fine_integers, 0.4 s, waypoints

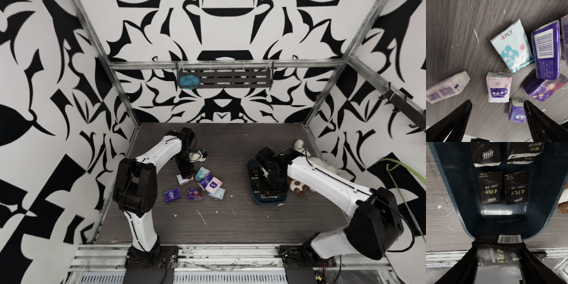R 222 -177 109, -4 -5 -100, 2 -100 4, 53. L 350 199 78, 1 0 -100, -89 -45 0, 80. Camera -54 65 801, 63 0 -78, 0 -100 0
22243,-17671,10902,30957,323,-589,5312,34970,19889,7830,26714,-16532,109,8036

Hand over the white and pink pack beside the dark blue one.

22669,-19167,10249,31373,1060,-33,4226,34963,19864,7829,26717,-16528,110,8174
